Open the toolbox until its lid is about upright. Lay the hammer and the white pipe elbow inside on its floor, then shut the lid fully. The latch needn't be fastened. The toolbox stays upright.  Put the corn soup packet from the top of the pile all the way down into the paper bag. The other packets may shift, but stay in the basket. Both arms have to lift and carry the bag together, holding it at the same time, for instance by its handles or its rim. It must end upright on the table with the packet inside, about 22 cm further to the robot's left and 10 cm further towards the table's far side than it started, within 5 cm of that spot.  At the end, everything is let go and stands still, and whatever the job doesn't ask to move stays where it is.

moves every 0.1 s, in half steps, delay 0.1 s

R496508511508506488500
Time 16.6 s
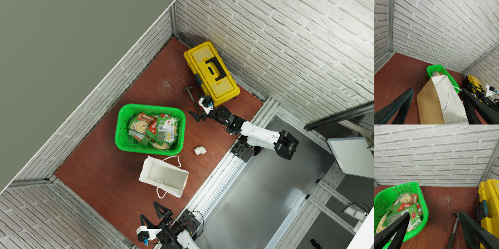C580 R503806331414516549550507586089 L455763209440520577563452561088

R492516523516512476500
R489522532523518463500
R487512538528520461500
R491500541532520462500
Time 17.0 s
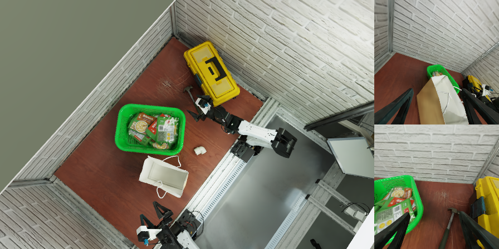C580 R501813334420527554555493583089 L455763209440520577563452561088

R496500545534522461500
R498504544535522459500
R499506542533520458500
R501504542533520458500
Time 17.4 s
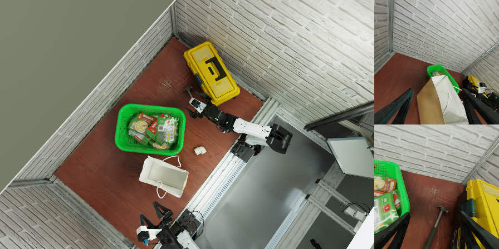C580 R501816339430533564557472577089 L455763209440520577563452561088

R501500542533522458500
R501498542533522458500
R501498540533522458500
R505496542533522458500
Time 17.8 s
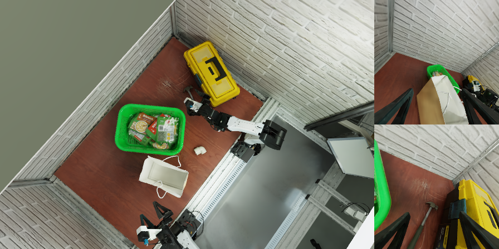C580 R501821345444538574554449567089 L455763209440520577563452561088

R504496539533520456500
R505492537533520456500
R503490537531520458500
R503488535531522458500
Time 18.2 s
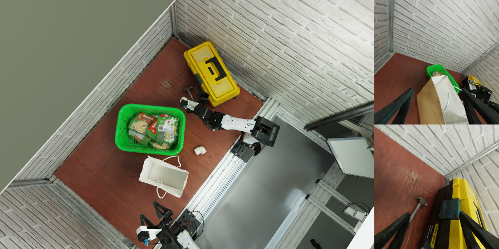C580 R502824350460539583544429555089 L455763209440520577563452561088

R503486535531522458500
R504488533531522458500
R506488532531522458500
R505484531530522459500
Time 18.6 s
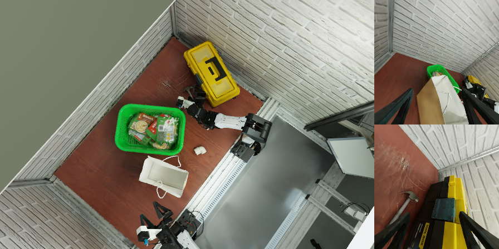C580 R503827355476536590529414542089 L455763209440520577563452561088

R501482528530522459500
R499478527530524459500
R500478525530524459500
R501478521528524459500
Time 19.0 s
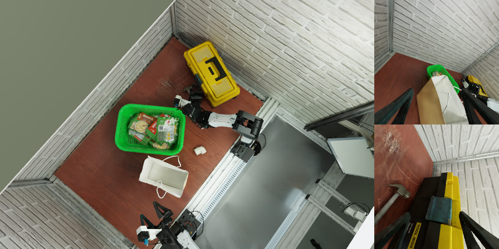C580 R504829360493528596507404528089 L455763209440520577563452561088

R502476520526526458500
R501478517524526459500
R501482515522528459500
R505488510518524466500
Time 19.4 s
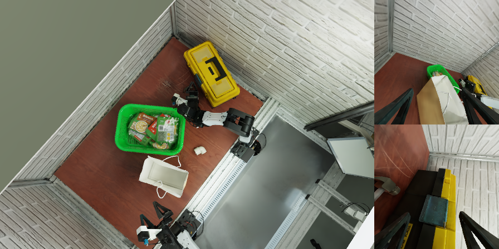C580 R504829362506519598490402519089 L455763209440520577563452561088

R507492504514520475500
R508494503512516483500
R507496504510514489500
R503496503507512492500
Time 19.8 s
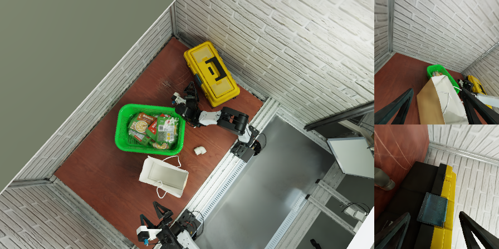C580 R506831364516512598477404515089 L455763209440520577563452561088

R501494503506508496500
R499490502504508499500
R499490502506506500500
R499492502504506501500
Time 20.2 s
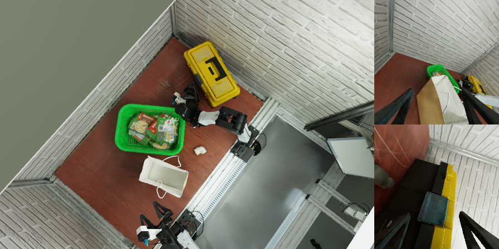C580 R506831364518510598474404514089 L455763209440520577563452561088

R499494502504506501500
R499496502
hold
hold
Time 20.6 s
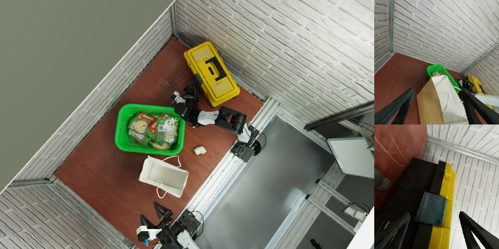C580 R506830364520509598475404513089 L455763209440520577563452561088

hold
hold
hold
R505504504
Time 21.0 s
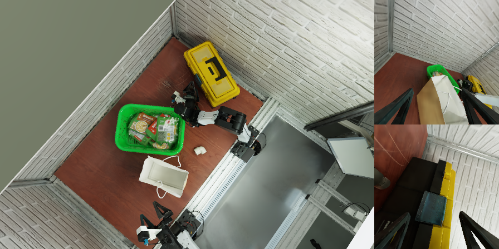C580 R506830364521508597475404513089 L455763209440520577563452561088

R511508510
R520508515
R529508516
R530506516
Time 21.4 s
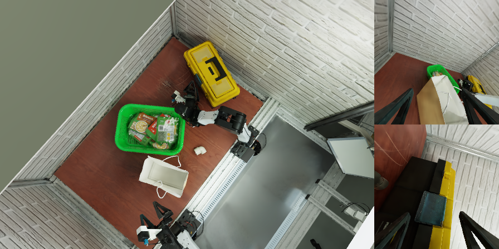C580 R507830365522508597476404513089 L455763209440520577563452561088

R527500515
R514490509500494500500
R506480506499494502500
R501472503501494503500
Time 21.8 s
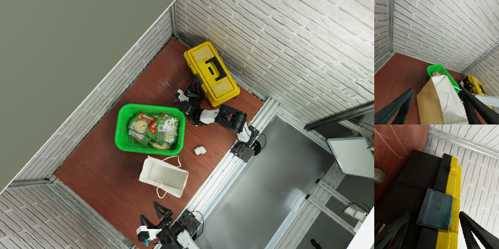C580 R511832367523508597474405514089 L455763209440520577563452561088

R500466500501494503500
R496466499501494503500
R492466497501494504500
R487470494501494504500
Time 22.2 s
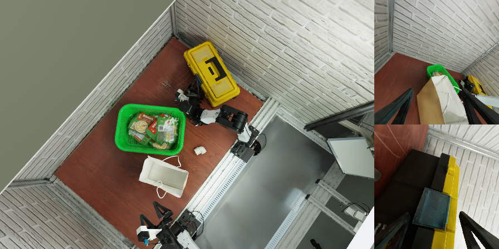C580 R511830367522508597473405514089 L455763209440520577563452561088

R482470492499496504500
R478468491501496504500
R475466486500496506500
R480466485504492508500
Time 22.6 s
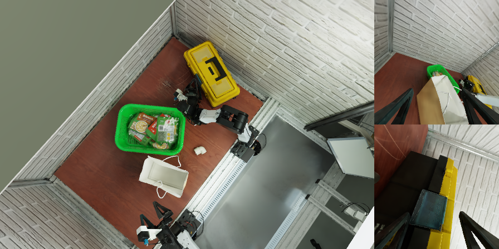C580 R509829367522509597472405515089 L455763209440520577563452561088

R479462487505490510500
R482464492508486513487
R480466496510484514487
R483472501510480516477
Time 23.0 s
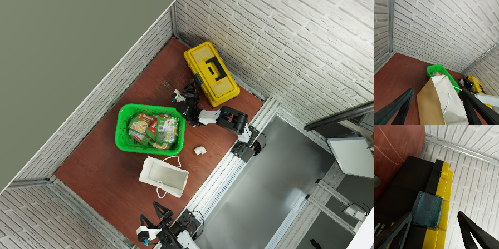C580 R506826366519507598475404511076 L455763209440520577563452561088

R482476503511478516484
R485484506512478515474
R487488508512480515482
R489494509512482515474
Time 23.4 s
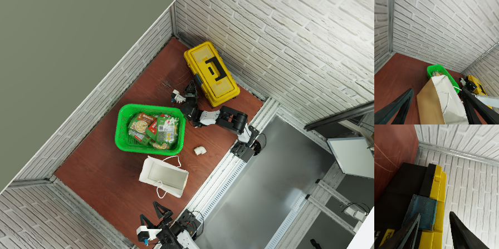C580 R504824366511503599482402505043 L455763209440520577563452561088

R492496510512484515482
R496498507510486509474
R499500504506490506483
R497498501503490503482
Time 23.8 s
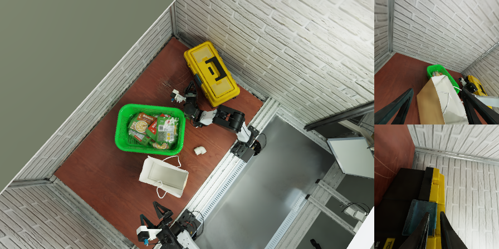C580 R503825367508500600487401501014 L455763209440520577563452561088

R499498502502492501490
R500500500503492499500
R500500500503494499500
R500500500503494499500
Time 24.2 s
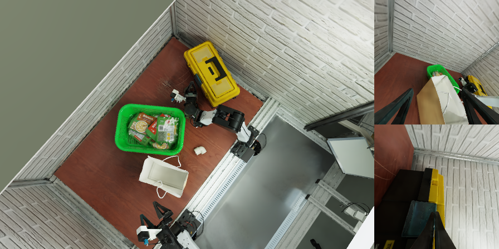C580 R503824367507499600488401500000 L455763209440520577563452561088

R500502500501494498500
hold
hold
hold
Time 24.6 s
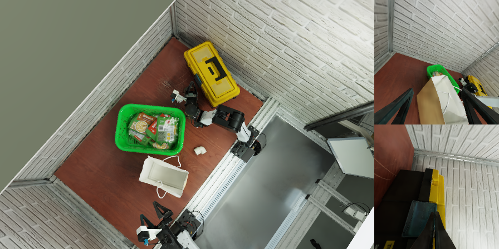C580 R503825367505499600487401500000 L455763209440520577563452561088

hold
hold
hold
R499502504499502504520
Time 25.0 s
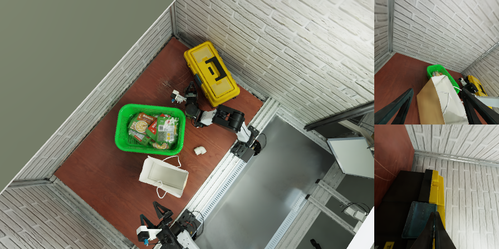C580 R503825367504499600487401500000 L455763209440520577563452561088

R498508506497502509520
R497512509494502513534
R496516511492504512521
R493514515491504514529
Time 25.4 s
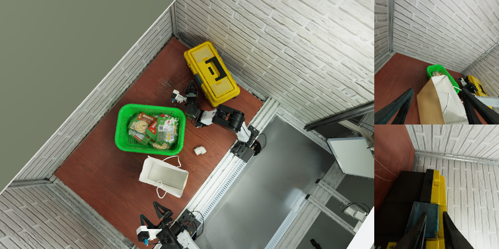C580 R503826368505501600489401501033 L455763209440520577563452561088

R493510515492504516519
R495510515492504516526
R497510516492504516517
R499508515496506513513
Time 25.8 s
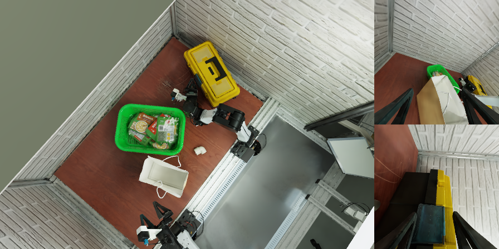C580 R503829370506505600494400505069 L455763209440520577563452561088

R502506513499506510505
R508502513500508506500
R514504515501508504500
R512504515499506502500
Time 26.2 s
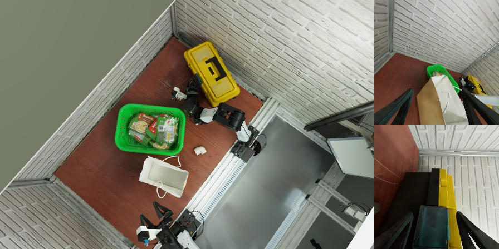C580 R505830372508506599498400507077 L455763209440520577563452561088

R513502513499506502500
R511502510502506501500
R514502509
R511502506
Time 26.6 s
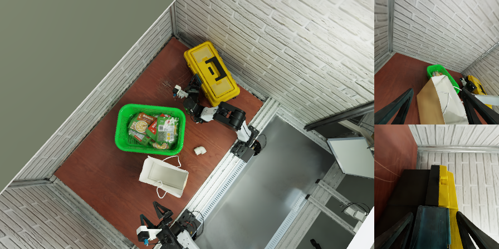C580 R507830374510506599498400506077 L455763209440520577563452561088

R513504506
R513502506
R509502505
R506500502
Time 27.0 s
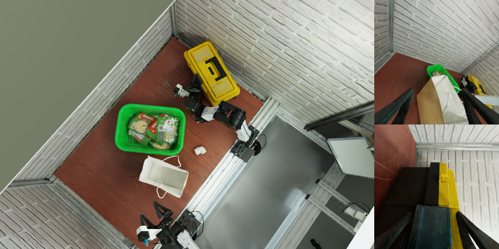C580 R509830375511506599498400506077 L455763209440520577563452561088

R500498500500502500495
R500498500500502500495
R500498500500502500490
R500498500500502500490
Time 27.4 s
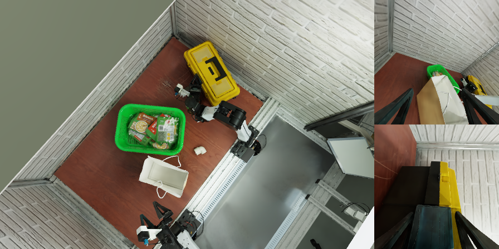C580 R509830375511506599498400506072 L455763209440520577563452561088

R500498500500502500490
R500498500499502502490
R500498500499502502495
R500496500500502500495
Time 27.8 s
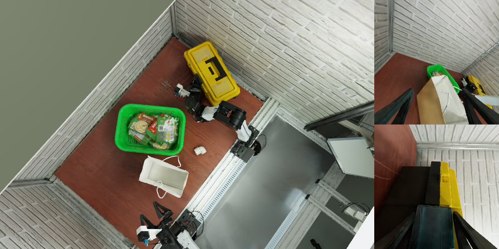C580 R509830375511506599499400506065 L455763209440520577563452561088

R500496500501502498495
R500496500501502498505
R500496500
R502496501
R502496501
hold
